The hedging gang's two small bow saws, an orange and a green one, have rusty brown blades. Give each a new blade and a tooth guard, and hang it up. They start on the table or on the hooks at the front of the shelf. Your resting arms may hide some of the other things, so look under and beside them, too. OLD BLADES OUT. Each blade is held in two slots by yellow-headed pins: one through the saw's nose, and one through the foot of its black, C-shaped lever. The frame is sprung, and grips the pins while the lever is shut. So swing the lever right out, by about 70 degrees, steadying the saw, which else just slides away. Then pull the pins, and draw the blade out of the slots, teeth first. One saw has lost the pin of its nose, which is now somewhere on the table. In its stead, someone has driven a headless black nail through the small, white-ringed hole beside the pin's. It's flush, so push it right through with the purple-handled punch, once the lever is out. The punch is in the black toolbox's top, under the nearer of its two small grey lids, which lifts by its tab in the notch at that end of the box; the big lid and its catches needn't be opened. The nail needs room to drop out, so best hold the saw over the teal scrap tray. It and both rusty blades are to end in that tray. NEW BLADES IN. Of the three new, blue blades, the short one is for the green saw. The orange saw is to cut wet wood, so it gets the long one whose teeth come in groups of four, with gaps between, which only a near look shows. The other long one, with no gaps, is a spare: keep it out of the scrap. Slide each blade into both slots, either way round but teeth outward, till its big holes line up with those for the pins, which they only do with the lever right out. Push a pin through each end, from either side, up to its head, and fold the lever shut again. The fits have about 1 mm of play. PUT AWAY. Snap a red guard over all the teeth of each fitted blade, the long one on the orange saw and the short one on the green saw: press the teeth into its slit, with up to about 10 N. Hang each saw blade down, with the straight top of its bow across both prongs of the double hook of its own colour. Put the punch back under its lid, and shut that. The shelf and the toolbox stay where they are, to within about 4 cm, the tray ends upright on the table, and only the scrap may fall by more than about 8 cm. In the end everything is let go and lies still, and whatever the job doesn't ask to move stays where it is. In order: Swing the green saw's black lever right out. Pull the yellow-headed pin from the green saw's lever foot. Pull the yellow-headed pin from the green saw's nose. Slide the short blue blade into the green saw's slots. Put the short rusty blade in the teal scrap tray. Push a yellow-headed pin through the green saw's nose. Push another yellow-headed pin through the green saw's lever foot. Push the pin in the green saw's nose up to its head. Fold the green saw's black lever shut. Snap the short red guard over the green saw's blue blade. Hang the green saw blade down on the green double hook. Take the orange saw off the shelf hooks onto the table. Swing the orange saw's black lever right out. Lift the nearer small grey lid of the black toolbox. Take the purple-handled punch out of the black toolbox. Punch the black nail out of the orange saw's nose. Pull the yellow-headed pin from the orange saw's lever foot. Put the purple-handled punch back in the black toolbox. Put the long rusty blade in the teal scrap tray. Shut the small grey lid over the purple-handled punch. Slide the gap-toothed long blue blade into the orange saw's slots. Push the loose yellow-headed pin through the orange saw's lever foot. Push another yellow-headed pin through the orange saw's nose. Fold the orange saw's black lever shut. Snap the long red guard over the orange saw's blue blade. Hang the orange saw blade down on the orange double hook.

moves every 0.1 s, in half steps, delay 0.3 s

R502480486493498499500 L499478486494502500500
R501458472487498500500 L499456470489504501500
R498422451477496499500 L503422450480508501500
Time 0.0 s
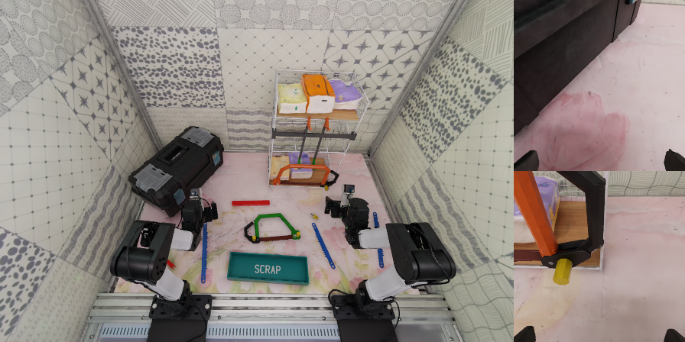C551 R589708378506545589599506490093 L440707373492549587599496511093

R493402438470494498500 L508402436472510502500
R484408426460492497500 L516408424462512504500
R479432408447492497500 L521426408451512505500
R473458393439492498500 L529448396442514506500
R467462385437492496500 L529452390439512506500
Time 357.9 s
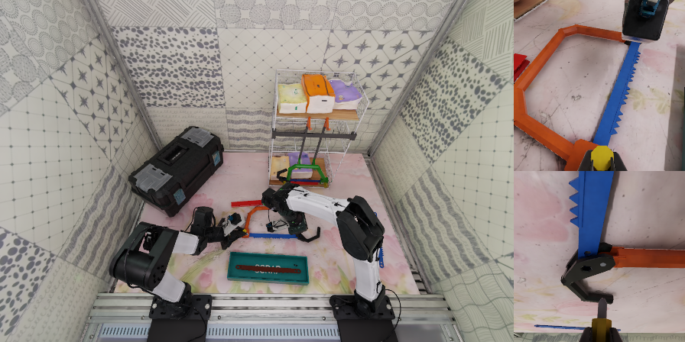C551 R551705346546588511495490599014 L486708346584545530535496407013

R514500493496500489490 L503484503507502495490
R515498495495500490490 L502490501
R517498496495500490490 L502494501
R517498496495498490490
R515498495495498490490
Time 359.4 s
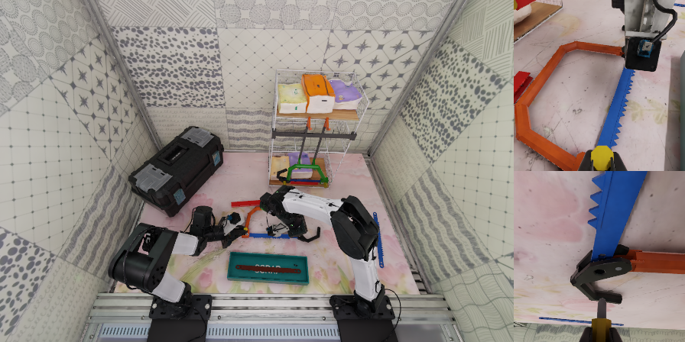C551 R552706344552585509494493600013 L487705347587539530533499406013

hold
R496506499 L497506500
R493514499 L496512502
R493514499 L496512502
R491520498 L493516505
R491524495 L492518506
R491528495 L491518508
R492526493 L492518506
R495526490 L492518506
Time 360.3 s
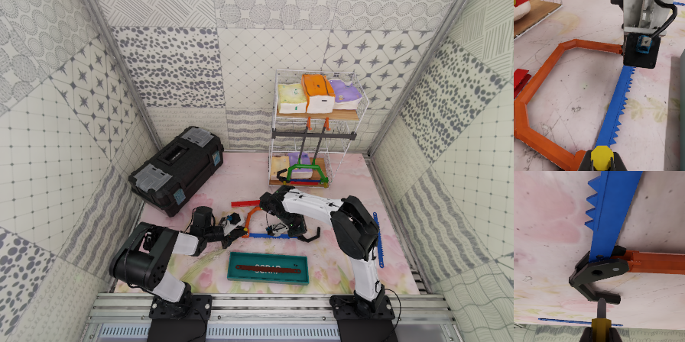C551 R552706345551585510494492600013 L487706346587540530534498406013

R496524489 L493516505
R498522490 L496510502
R498522490 L497504500
R499522489
R498520490
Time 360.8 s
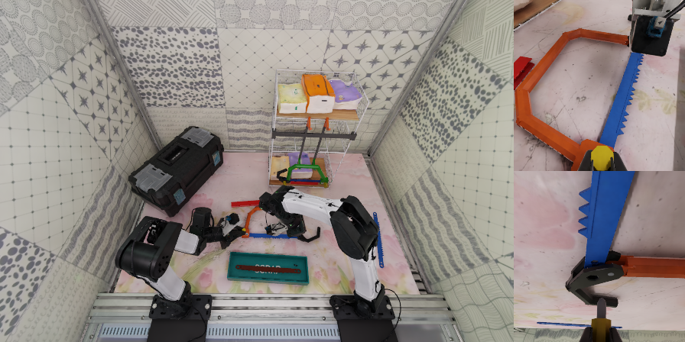C551 R551707345550586510495491599013 L485710348586541531535497407013

R498512493 L500504497
R497504497 L500504497
hold
hold
hold
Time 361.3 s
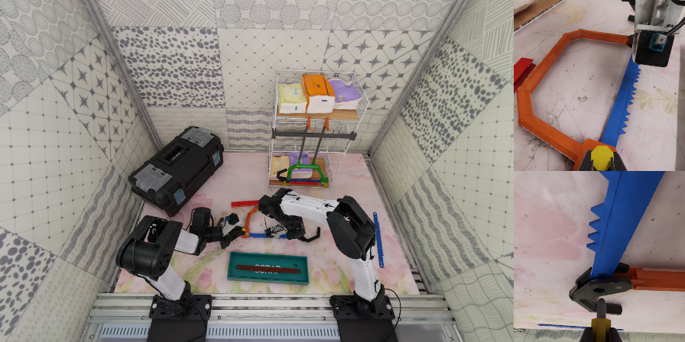C551 R551710344551585510494492600013 L485710348586541531535498406013

hold
hold
hold
R500500500 L499502502
R500502500 L500504503
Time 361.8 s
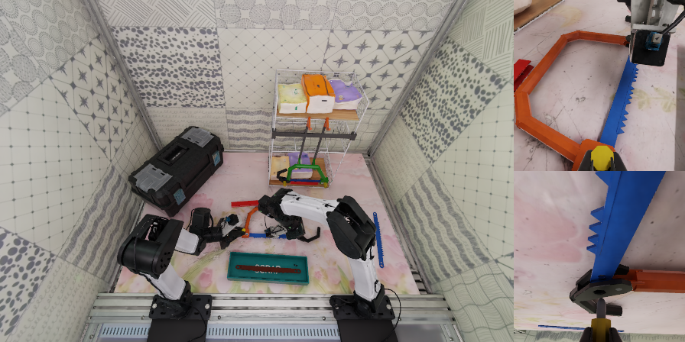C551 R551710344551585509494492600013 L485710347587540530533499406013

R498506499 L500508503
R498510499 L500510503
R498514499 L500512503
R497518500 L500512503
R497522500 L500512503
R499526502 L502514501
R499530502 L502514501
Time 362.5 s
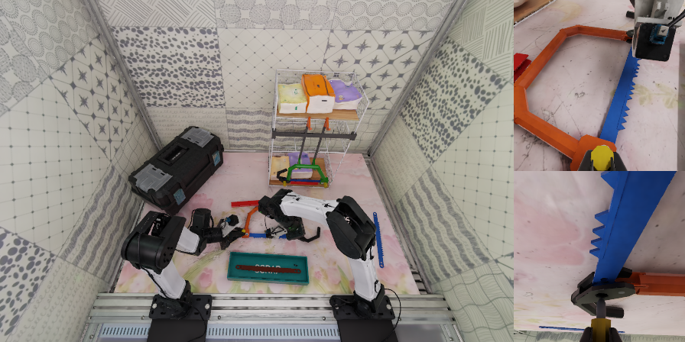C551 R551711344551585509494493600013 L485712348586540530534498406013

R497536503 L500514500
R499536504 L502508501
R499536504
R499536504
R499536504
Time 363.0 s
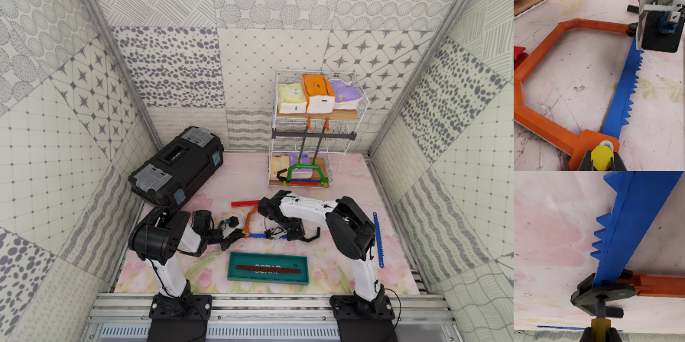C551 R551711344552585511493492599013 L485715348587540530534498406013

R499536504
R499536504
R499536504
R497536503
R499532502
R499528502
R499522502
R499516502
R499510502
R499504502
R497500500
R496498502
R493496502
R490494502
R490496502
R493496502
R496494502
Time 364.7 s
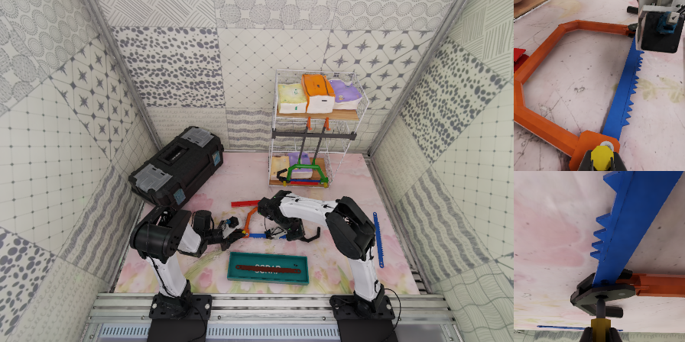C551 R551711343552585511493492599013 L485715348587539530533499406013

R496494502
R496494502
R497494503
R499496502
hold
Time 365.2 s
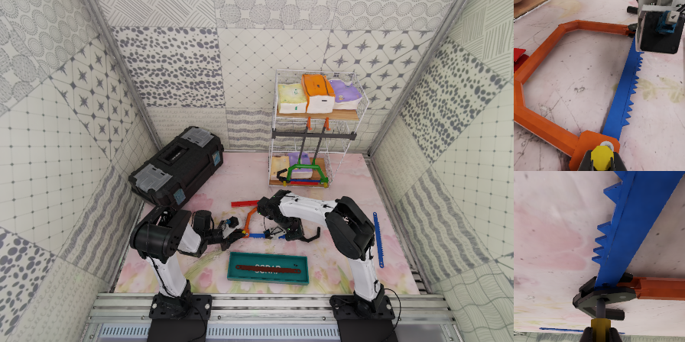C551 R550711343551586510494492600013 L485715348587539530533499406013

hold
hold
hold
hold
R499502502
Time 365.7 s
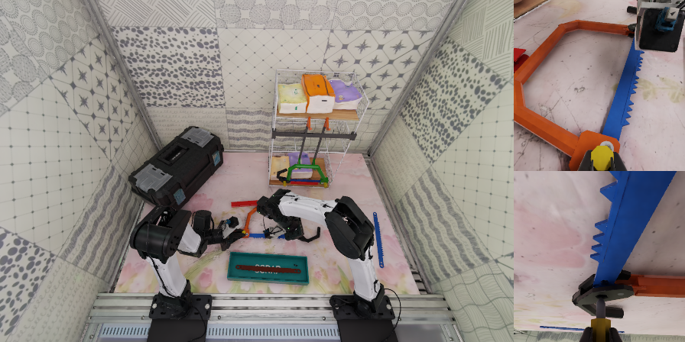C551 R550710343551585509494493600013 L485715348587539530533499406013

R500504503
R500506503
R500506503
R502512504
R502516504
R500520503
R502524504
R503528503
R503532503
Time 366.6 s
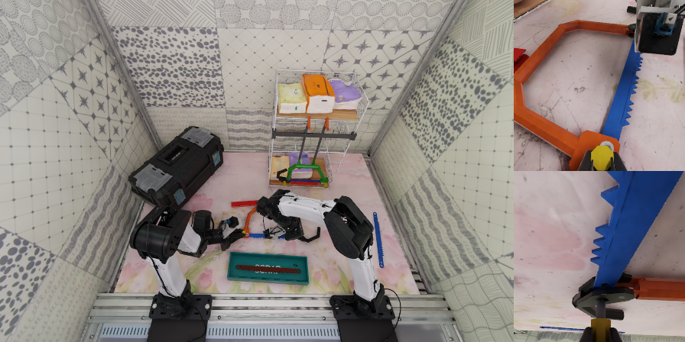C551 R550711343551585509494493600013 L485715348587539530533499406013

R500528503
R500522503
R500514503
R500512503
R500512503
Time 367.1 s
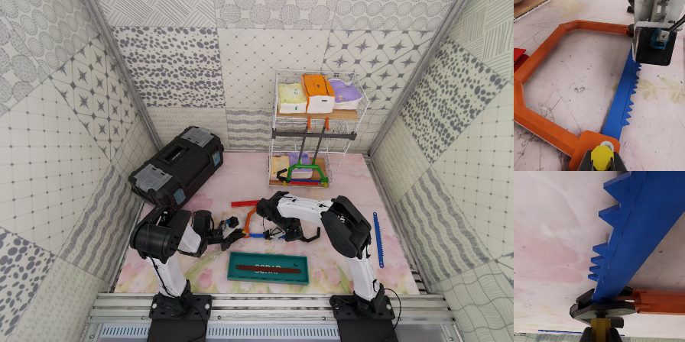C551 R550714344552585509494493600013 L485715348587539530533499406013

R500512503
R500510503
R500506503
R500506503
R499506502
R504496501501498498525 L502492501503502500526
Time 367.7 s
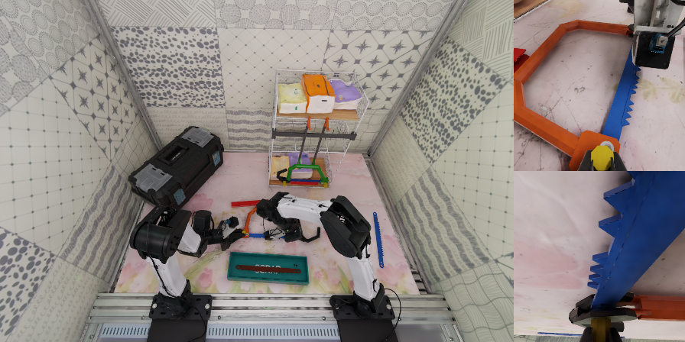C551 R550715343552585509494493600013 L485715348587539530533499406013

R510488501503498497525 L503484505505502497526
R510486501501498496520 L503484505507502495521
R510482501 L505484504507504495500
R500464500501498498500 L497470500505504497500
R493446499 L487456497503502497500
R494432498503508503500 L481440497499496502500
R497422497505518504500 L480430501496490502500
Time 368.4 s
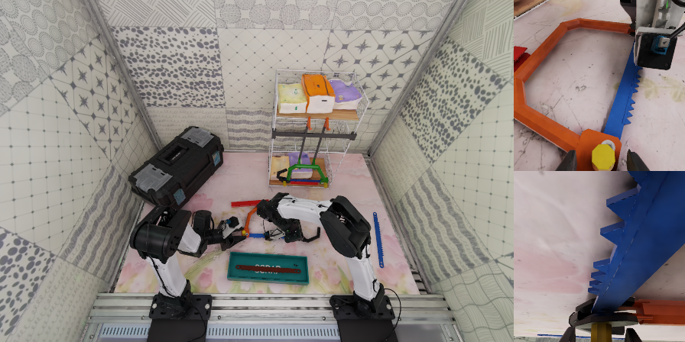C551 R550715343552585509494493600037 L485716348586540531534499406038

R507434492507534504500 L492448503490478505500
R511444491510546503500 L496468507485468508500
R513454490513552503500 L504484511481458510500
R515458492513556503500 L505490512479454509500
R515462492514558502500 L503490518481450510500
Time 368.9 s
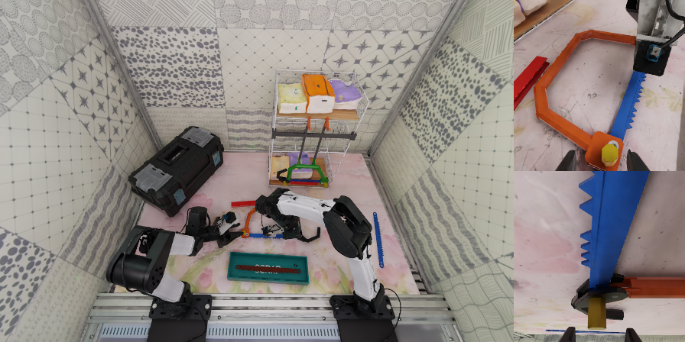C551 R548710343551586507502490599037 L482706349582543537541500409038

R514462493516560503500 L499490526482446508500
R514464493516560503500 L501486530484444510500
R514466493516560503500 L501478538488444508500
R512466495516560503500 L503468545491442508500
R512464495517560504500 L502466544492442506500
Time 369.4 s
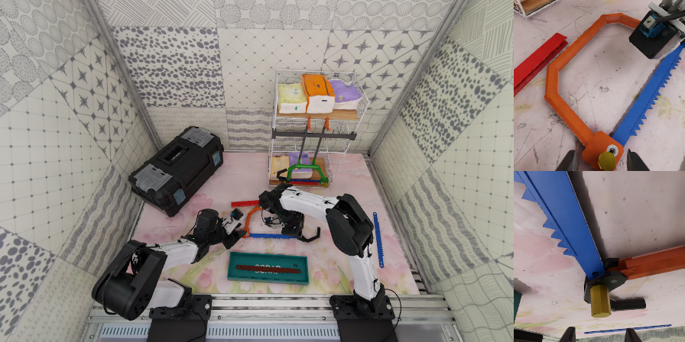C551 R549709341550587497534483592037 L484707348565557550563495423038

R512462495517558504500 L503468539492442506500
R514462496517558504500 L500474537489442506500
R515464495517558504500 L498482533488442508500
R518468492516560503500 L497484531487442510500
R516472490516560503500 L496488526487442510500
